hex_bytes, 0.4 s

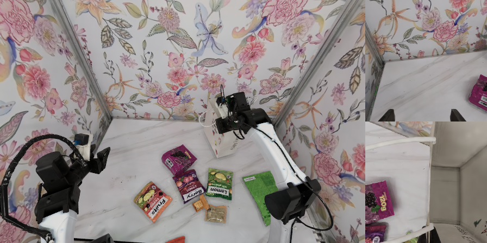R 179 561 515, -19 78 60, 94 -4 35, 3. L -314 530 360, 19 29 94, 98 3 -21, 58. Camera 834, 0 72 69, 100 0 0

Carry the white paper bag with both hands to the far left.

83F7D16BE8A88875C1FB9912A8E82761F7B4A4D646
